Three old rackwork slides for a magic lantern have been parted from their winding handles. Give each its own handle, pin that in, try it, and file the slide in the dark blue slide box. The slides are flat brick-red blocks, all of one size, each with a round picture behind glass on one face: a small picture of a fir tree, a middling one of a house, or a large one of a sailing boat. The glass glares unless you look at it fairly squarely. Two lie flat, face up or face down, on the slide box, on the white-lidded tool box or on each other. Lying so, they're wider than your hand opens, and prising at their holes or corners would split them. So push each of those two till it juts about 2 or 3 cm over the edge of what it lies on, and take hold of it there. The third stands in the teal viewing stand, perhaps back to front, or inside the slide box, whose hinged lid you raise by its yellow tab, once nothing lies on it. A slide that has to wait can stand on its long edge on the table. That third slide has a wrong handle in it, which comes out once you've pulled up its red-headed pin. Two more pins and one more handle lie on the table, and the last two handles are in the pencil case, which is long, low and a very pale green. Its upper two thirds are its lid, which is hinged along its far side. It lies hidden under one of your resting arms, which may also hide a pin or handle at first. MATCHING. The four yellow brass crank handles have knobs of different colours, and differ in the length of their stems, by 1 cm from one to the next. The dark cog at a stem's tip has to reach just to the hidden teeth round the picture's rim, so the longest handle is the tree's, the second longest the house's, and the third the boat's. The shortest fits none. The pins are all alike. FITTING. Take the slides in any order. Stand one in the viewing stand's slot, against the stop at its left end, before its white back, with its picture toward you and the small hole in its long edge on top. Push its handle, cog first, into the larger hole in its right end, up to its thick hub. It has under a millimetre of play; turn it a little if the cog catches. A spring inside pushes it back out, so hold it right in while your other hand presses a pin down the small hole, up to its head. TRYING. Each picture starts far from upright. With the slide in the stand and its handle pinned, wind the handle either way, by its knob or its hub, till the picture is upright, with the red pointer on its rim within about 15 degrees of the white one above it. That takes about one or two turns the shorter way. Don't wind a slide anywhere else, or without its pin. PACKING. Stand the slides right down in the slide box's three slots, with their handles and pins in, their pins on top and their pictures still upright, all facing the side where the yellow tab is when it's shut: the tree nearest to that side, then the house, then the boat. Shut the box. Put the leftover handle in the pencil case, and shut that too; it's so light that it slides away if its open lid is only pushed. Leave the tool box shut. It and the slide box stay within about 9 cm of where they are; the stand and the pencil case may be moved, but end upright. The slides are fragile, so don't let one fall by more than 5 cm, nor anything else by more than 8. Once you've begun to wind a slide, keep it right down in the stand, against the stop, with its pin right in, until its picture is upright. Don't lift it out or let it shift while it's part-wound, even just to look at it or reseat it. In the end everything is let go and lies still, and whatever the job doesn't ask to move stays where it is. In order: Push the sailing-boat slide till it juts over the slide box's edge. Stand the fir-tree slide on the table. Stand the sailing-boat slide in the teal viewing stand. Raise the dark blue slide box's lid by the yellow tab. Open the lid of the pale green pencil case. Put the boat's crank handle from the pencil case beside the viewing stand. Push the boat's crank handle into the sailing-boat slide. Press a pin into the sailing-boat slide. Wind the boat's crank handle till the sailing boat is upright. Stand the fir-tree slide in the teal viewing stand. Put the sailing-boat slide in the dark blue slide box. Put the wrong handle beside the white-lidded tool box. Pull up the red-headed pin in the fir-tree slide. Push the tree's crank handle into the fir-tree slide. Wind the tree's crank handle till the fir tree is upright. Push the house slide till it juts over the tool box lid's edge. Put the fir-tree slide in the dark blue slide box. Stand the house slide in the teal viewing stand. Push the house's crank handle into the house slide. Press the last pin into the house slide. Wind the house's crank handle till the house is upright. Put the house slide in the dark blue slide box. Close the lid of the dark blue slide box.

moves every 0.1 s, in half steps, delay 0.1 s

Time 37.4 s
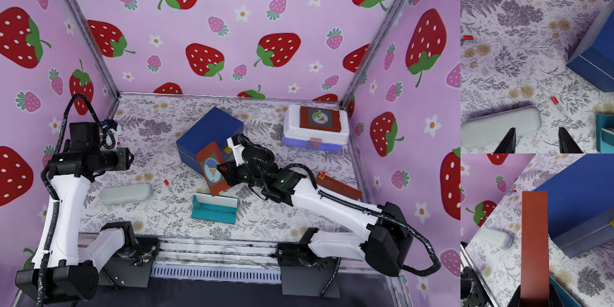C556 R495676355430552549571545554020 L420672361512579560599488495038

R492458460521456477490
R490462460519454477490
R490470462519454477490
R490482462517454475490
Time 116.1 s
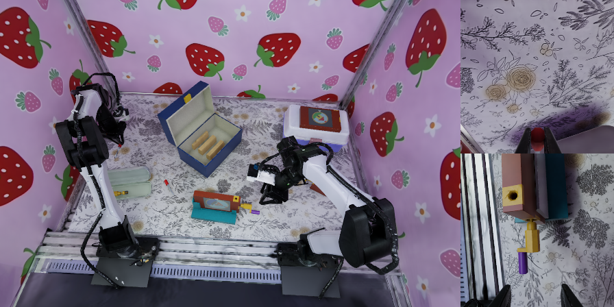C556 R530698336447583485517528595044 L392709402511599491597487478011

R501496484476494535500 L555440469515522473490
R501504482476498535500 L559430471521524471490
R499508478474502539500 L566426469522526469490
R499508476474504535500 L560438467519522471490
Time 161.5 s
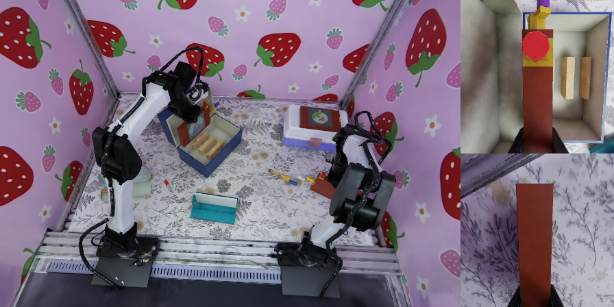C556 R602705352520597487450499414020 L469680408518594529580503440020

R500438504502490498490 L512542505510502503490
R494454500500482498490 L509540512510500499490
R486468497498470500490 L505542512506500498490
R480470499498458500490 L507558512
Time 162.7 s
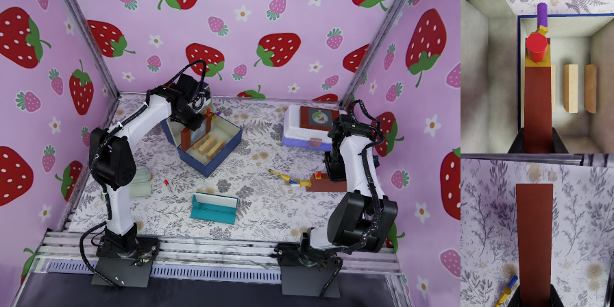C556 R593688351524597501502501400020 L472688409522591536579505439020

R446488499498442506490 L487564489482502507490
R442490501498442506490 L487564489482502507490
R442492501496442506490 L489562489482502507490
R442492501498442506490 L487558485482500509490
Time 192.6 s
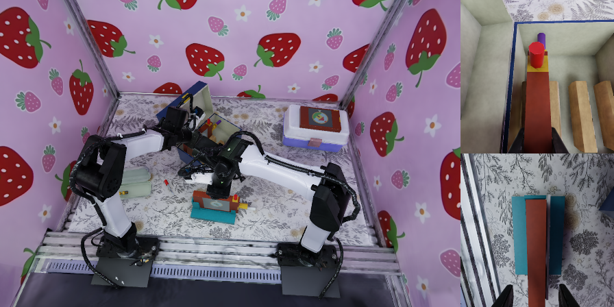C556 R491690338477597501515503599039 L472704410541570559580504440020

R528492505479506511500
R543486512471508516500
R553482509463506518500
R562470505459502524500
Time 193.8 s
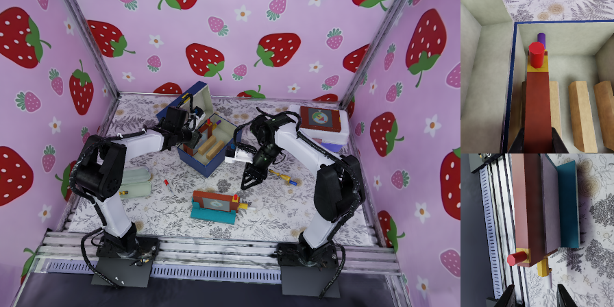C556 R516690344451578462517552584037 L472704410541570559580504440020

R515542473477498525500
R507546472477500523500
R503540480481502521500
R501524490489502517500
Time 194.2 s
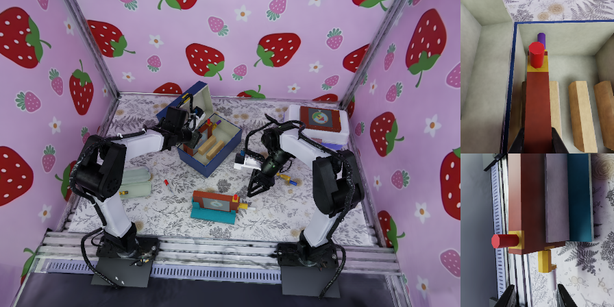C556 R520698341444569454513562577037 L472704410541570559580504440020

R497518490489504515500
R497516490489504513500
R497518488487506511500
R499516488487506511500
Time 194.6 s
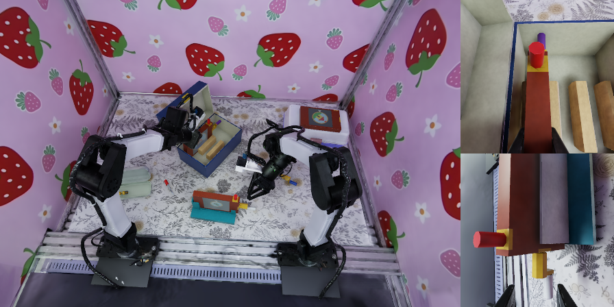C556 R520702340441565453511565575037 L472704410541570559580504440020

R497514490489506511500
R497512490486506509500
R497514490486506509500
R499508490488506507500
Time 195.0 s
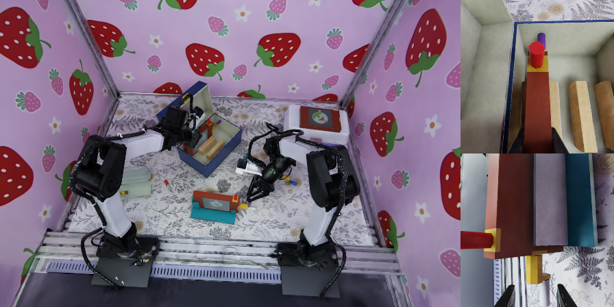C556 R519705339438562452511567573037 L472704410541570559580504440020

R501502490488504507500
R502496492490504506500
R501496490490504505500
R501496490490504505500
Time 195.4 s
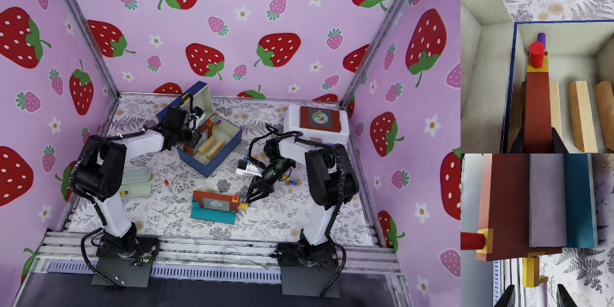C556 R519706339437561452511568573037 L472704410541570559580504440020

R501496490490502505500
R501496490492502502500
R501496490492500502500
R502496492
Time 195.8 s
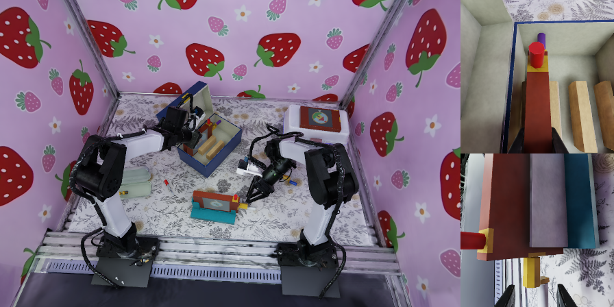C556 R519706339436559452511570571037 L472704410541570559580504440020

R502496494
hold
hold
hold
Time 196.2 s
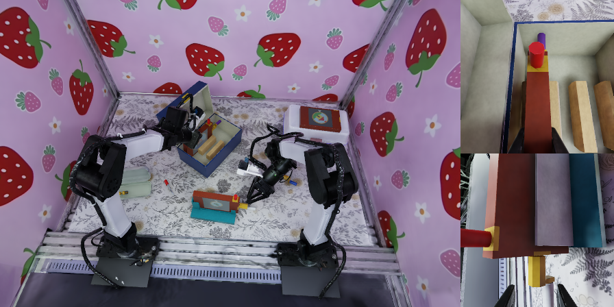C556 R519706338435558450510571569037 L472704410541570559580504440020

hold
hold
R494506498 L500502500498500502506
R486514497500502500500
R480520491 L498502500498500500509
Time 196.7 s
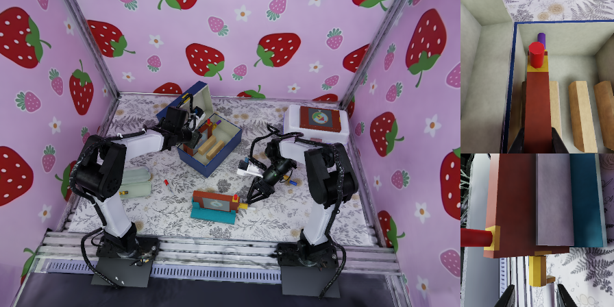C556 R519706338435557450510572569037 L472704410541570559580504440020

R477522489
R475522487 L500502500498500502514
R475522489502500500500
R482514495
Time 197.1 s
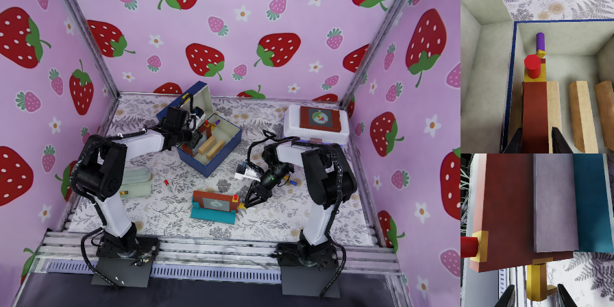C556 R517709335435557449511573568037 L472705410541570559580504440029

R486508501 L498490498500500500495
R490504505 L500488498502500500495
R492502502 L500488498
R492502500 L500488498
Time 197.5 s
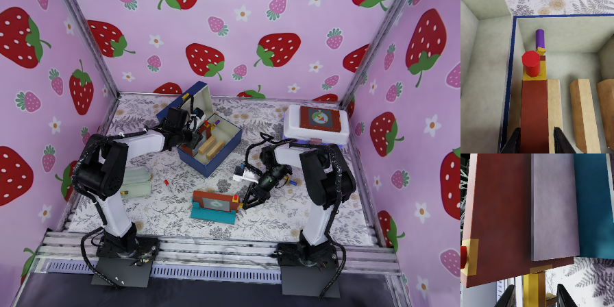C556 R516710335435557449511572568037 L472705410540571558580504440029

R494502500 L500488498
R494500500 L500488498
R496498502 L500488500502500498506
L500488500502500498506
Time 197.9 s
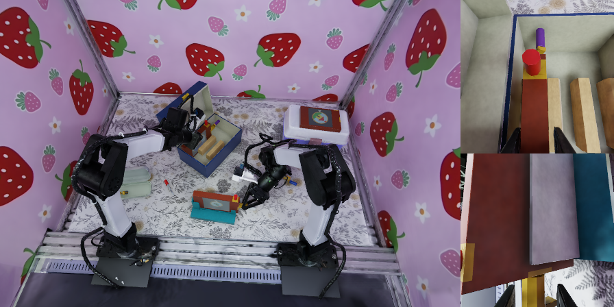C556 R515711335435557450511572568037 L471705410540571558580504440030

L500494500
hold
hold
hold
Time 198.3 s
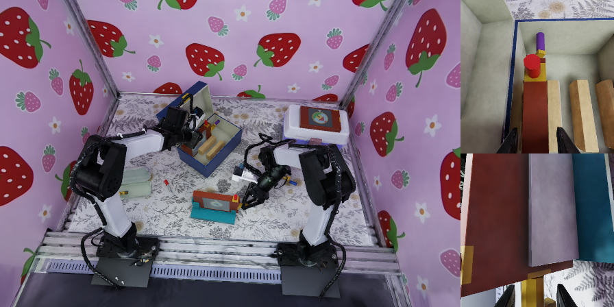C556 R515711335435557450511572568037 L471704410540570559580504440034

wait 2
L504494500498500500500
L506486502
L508472504
L510462505
L510452503
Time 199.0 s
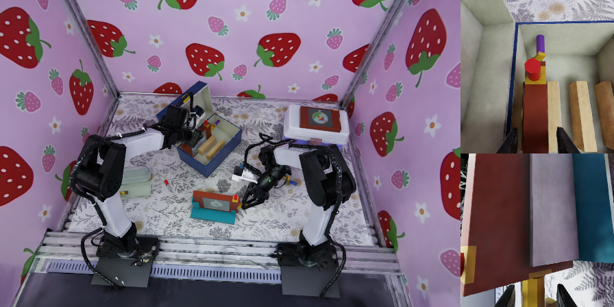C556 R515711335435557450511572569037 L472702410540571558580504440034

L510446501
L508450502
L508456502
L504476500
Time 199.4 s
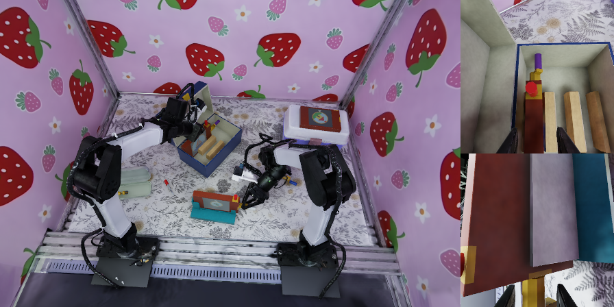C556 R515711335435557450511572569037 L474694412541569559580504440034

L500492498
L507484486496496502500
L517468479494496502500
L533440474498500502500
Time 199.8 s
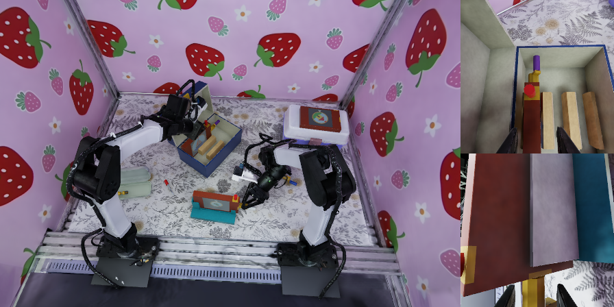C556 R515711335435557450511572569037 L475692411540571557580503440034

L541420478502504500500
L527436483502504500500
L522452465498512502500
L521466447494522504500
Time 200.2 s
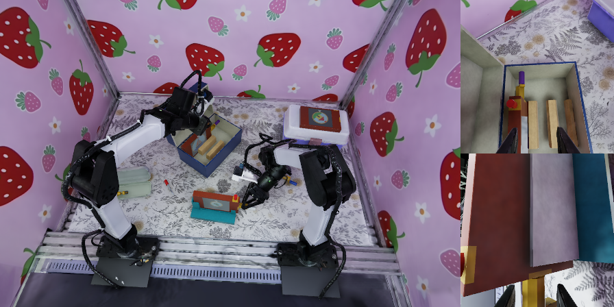C556 R515711335435557450511572569037 L482680407544569557577504436034

L527468441494526504500
L534466426496534502500
L534468418496538500500
L530476414496538500500
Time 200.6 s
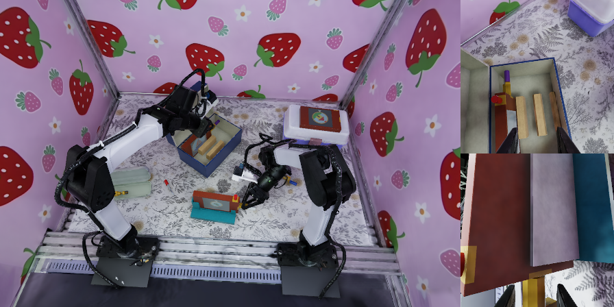C556 R515710335435557450511572569037 L485675399549571551569504428034

L527486408496540502500
L525498405496542502500
L523510403494542502500
L521520401492542502500
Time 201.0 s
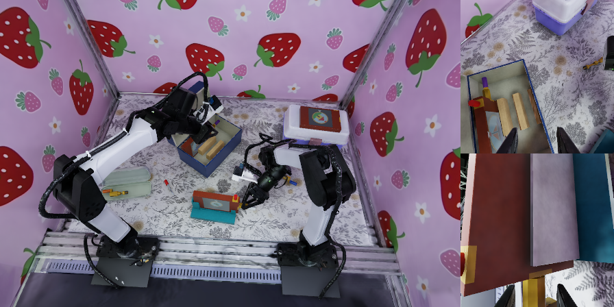C556 R515710335435557450511572568037 L490668386559569542555504417034

L523522399492542502500
L523522401494540502500
L523524399494542502500
L521526401494542500500
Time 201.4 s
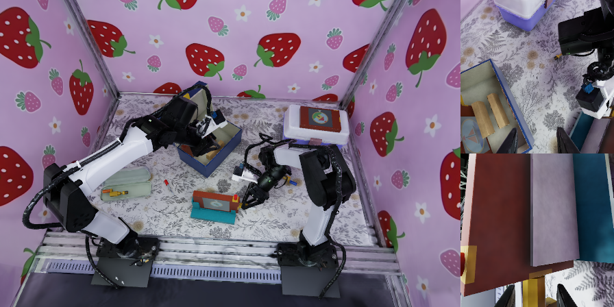C556 R515710335435557450511572568037 L493669372565570530538503408034

L519528407494540500500
L519534405494542500500
L521536405494542500500
L521536409494540498500
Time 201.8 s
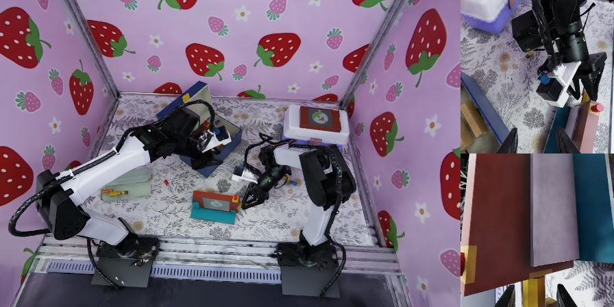C556 R515710335435557450511572569037 L496670358570569516520503402034

L524542415496540498500
L526544425496536496500
L527542435498534496500
L523534449498528494500
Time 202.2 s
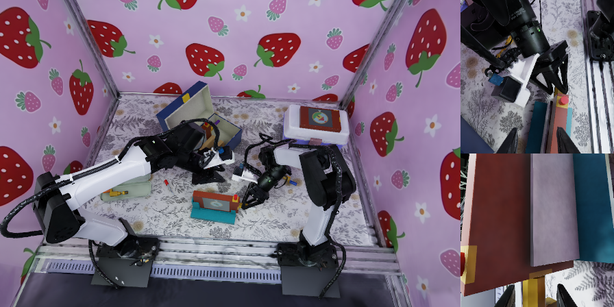C556 R515710335435557450511572569037 L499676345572570502502501400034

L522530465500522494500
L521530475500518494500
L521530479498514496500
L519532483498514496500
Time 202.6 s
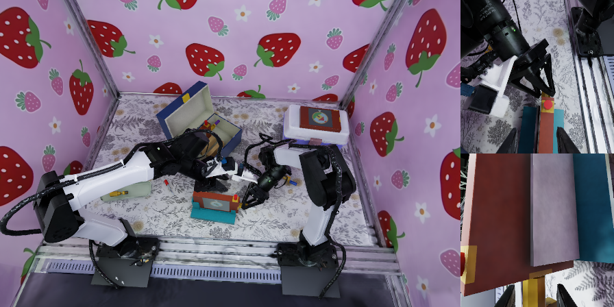C556 R515710335435557450511572569037 L501679340573568496493501400034

L517534485496512498500
L515538485496512500500
L515538485496510500500
L515538485496510500500
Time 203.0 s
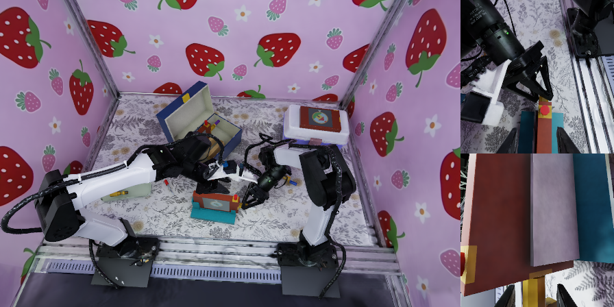C556 R515710335435557450511572569037 L503681339574567494490502401034

L511534487494510500500
L509530490494508502500
L507526490494508502500
L506524492494506502500
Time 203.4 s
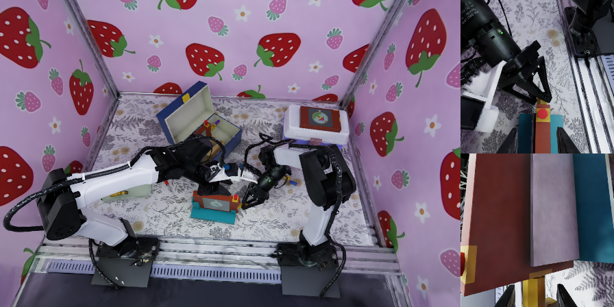C556 R515710335435557450511572569037 L504683338574567493488502401034

L506522492496506502500
L506522492496506502500
L504520492496506502500
L502514492
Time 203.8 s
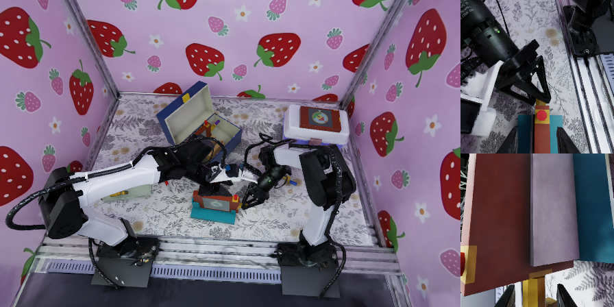C556 R515710335435557450511572569037 L504684338573567491487501401034

L500506496
hold
hold
hold
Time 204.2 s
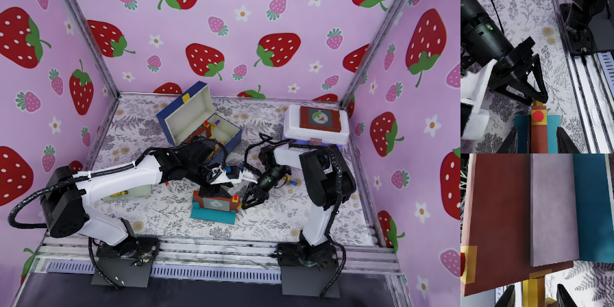C556 R515710335435557450511572569037 L505685337573567489485500401034

R500502500500500500464 L506508500
R500502500500500500464 L512514501500498500500
R500502500500500500484 L516520501
R502504500500500500484 L516522501
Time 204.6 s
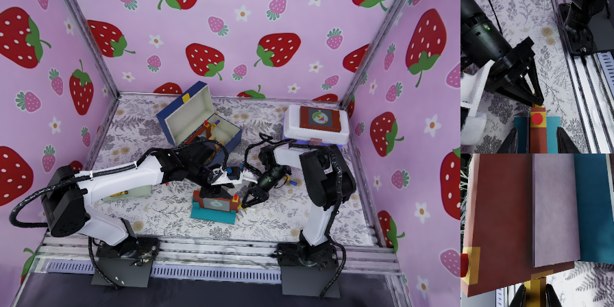C556 R515710335435557450511572568018 L505687337573567488484500401034

R502504500500500500484 L516520503
L516516505502494498500
L514514507502494500500
L512514509502492500500
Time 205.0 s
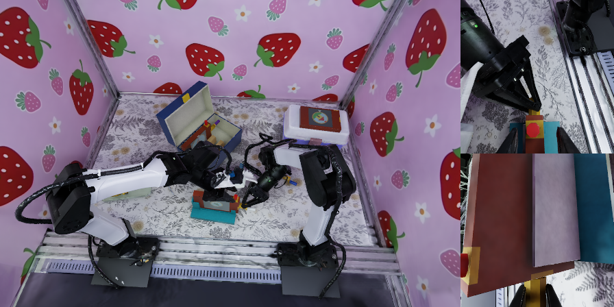C556 R515710335435557450511572568018 L508690335573567487482500402034

L510514509502492502500
L508516508502494502500
L506512508502494502500
L503508510502492502500
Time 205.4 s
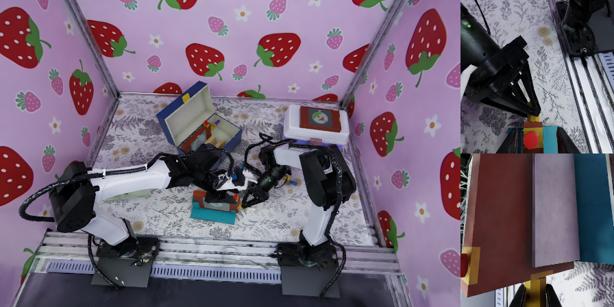C556 R515710335435557450510572569018 L509692335573566486482500402034

L501504512502492502500
L501504512502492504500
L501504512502492504500
L501502510502492504500
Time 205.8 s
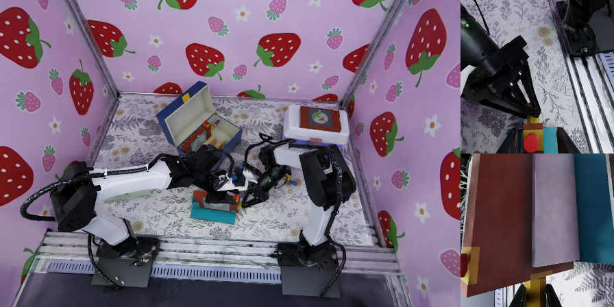C556 R515710335435557450510572569018 L510693335574566487482500402034

L501502510502494502500
L500500506
L500498504
hold
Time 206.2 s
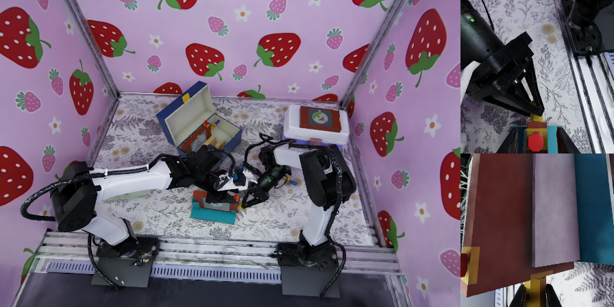C556 R515710335435557450510572569018 L510693336573568489485501401034

hold
L500498500500500500466
L500498500500500500466
L502498500500500500486
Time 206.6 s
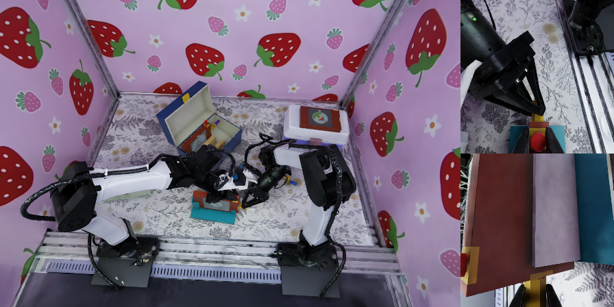C556 R515710335435557450510572569018 L509693336573568490485501401013

L500498500500500500490
L500498500500500500490
L500498500500500500490
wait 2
L500492500
L500484500
L500478500
L500470500
L500466500
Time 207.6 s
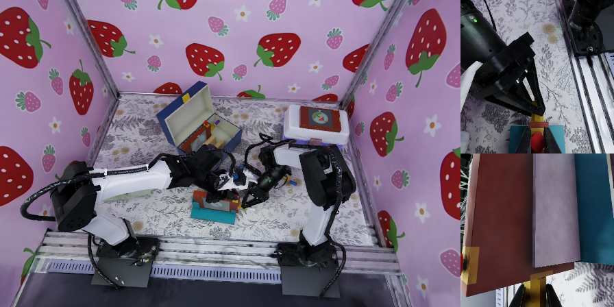C556 R515710335435557450510572569018 L510693336573568490485500401011

L500464500
L498462500
L498460498
L500456500
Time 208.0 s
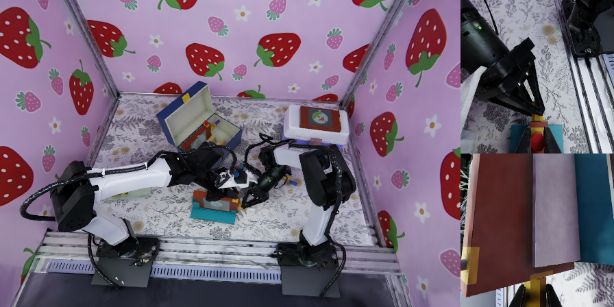C556 R515710335434557450510572569018 L510690336572569489485500401011

L500454500
L500462500
L500470500
L500476498
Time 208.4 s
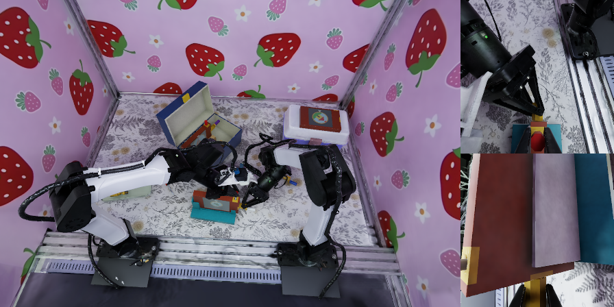C556 R515710335434557450510572569018 L510687336572569489486499401011

L500478498
L500480500
L500486500
L502494500
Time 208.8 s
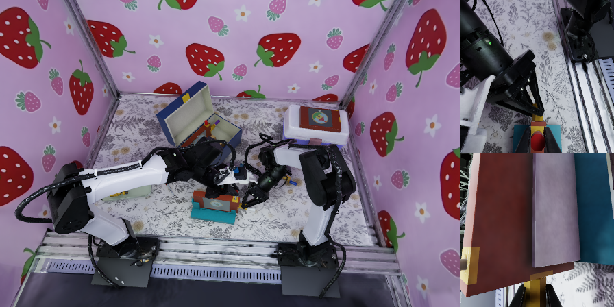C556 R515710335434557450510572569018 L510684336573568490486501401011

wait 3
R516502497502496500490
R530502494504494500490
R540502490502494500490
R546502490502494498490
